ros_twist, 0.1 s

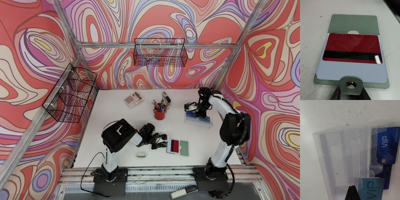R 352 -285 114, 3 6 -100, 95 -32 1, 0. L 184 -41 13, -10 -85 -51, -99 11 2, 21. Camera -124 74 888, 63 -1 -77, -2 -100 1

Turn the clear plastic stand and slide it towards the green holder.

right_twist: {linear: {x: 0.002, y: 0.001, z: 0.003}, angular: {x: -0.01, y: 0.01, z: 0.03}}
right_gripper: {position: 0.000}
left_twist: {linear: {x: 0.000, y: 0.000, z: 0.000}, angular: {x: 0.00, y: 0.00, z: 0.00}}
left_gripper: {position: 0.014}
